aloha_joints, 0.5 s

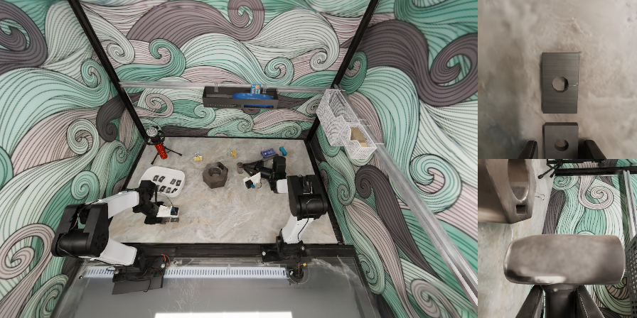R joints -3 97 36 42 -57 -103, 384 -179 155, 55 82 -19, 15 12 98, 20. L joints -5 88 39 -42 14 92, 207 244 14, -4 -25 -97, -99 12 1, 35. Camera -146 -61 882, 62 -10 -77, -12 -99 3
[-0.090, 1.543, 0.676, -0.725, 0.245, 1.607, 0.38, -0.053, 1.700, 0.629, 0.729, -0.996, -1.801, 0.21]

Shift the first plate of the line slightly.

[0.105, 1.523, 0.774, -0.893, 0.237, 1.800, 0.67, -0.053, 1.700, 0.629, 0.729, -0.996, -1.801, 0.00]
